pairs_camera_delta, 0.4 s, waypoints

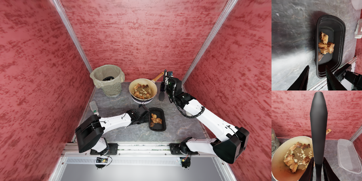R 225 -66 665, -3 -51 86, 100 -4 1, 17. L 92 249 715, 51 33 79, 85 -30 -42, 33. Camera 798, 1 -63 -77

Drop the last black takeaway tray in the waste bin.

R: rotation rx=+0.0 ry=+0.0 rz=-0.1 grip=-17 | L: position x=+34 y=+15 z=+51 rotation rx=+0.8 ry=-0.6 rz=+0.8 grip=-1
